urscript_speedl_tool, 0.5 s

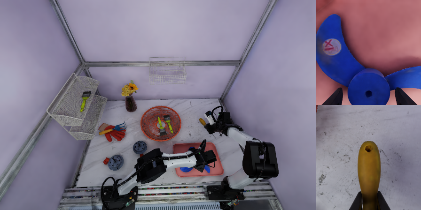R 361 827 514, -27 78 56, 90 1 43, 20. L 238 875 275, 19 94 29, 84 0 -54, 68. Camera 906, 0 75 66, 100 0 0

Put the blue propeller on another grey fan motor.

speedl(in_tool([0.000, 0.000, 0.000, 0.00, 0.00, 0.00]), a=5) # right
rq_move(255) # right
speedl(in_tool([-0.001, -0.001, 0.001, 0.00, 0.00, 0.00]), a=5) # left
rq_move(69) # left
